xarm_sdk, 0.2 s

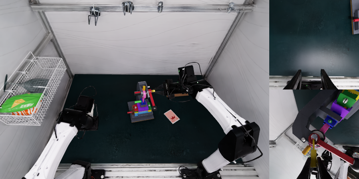R 368 -72 279, 29 80 -52, -76 -13 -63, 11. L 214 272 180, 34 0 -94, 1 -100 0, 40. Camera -121 56 877, 64 -1 -77, -1 -100 1
right.set_servo_cartesian([367.6, -71.6, 279.0, -129.7, 34.9, -45.6])
right.set_gripper_position(97)
left.set_servo_cartesian([214.5, 272.2, 180.2, 179.9, -19.6, 0.7])
left.set_gripper_position(361)

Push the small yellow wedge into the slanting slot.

right.set_servo_cartesian([363.2, -73.9, 277.3, -131.3, 34.1, -47.4])
right.set_gripper_position(70)
left.set_servo_cartesian([214.4, 272.2, 180.1, 179.9, -19.5, 0.7])
left.set_gripper_position(363)
